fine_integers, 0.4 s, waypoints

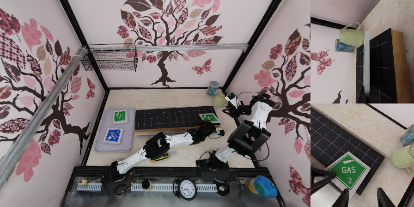R 283 -442 210, 59 37 -71, 56 -82 4, 43. L 258 -350 93, 68 -63 -36, -44 4 -90, 5. Camera -148 54 902, 61 -4 -79, -10 -99 -3
28308,-44151,21018,-26188,-8363,-10887,4335,25847,-35031,9264,-12348,20168,-15602,548

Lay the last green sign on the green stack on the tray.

28325,-44168,21020,-26194,-8359,-10893,4397,26817,-28597,15502,-12330,19856,-15783,0
